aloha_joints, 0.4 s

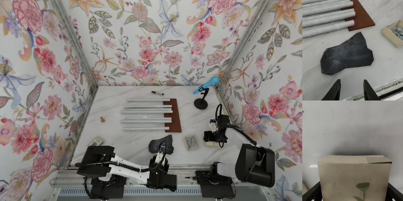R joints -13 75 37 -41 -2 -9, 225 -353 28, 19 -1 -98, -6 -100 0, 87. L joints -98 91 49 -35 -52 -74, 94 3 88, 77 -24 -59, -31 -95 -1, 37. Camera -133 63 887, 63 0 -77, -1 -100 0
[-1.712, 1.585, 0.852, -0.606, -0.911, -1.287, 0.39, -0.234, 1.313, 0.646, -0.709, -0.030, -0.160, 0.91]

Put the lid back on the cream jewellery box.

[-1.712, 1.585, 0.852, -0.606, -0.911, -1.287, 0.39, -0.141, 1.196, 0.823, -0.990, -0.025, -0.137, 0.89]
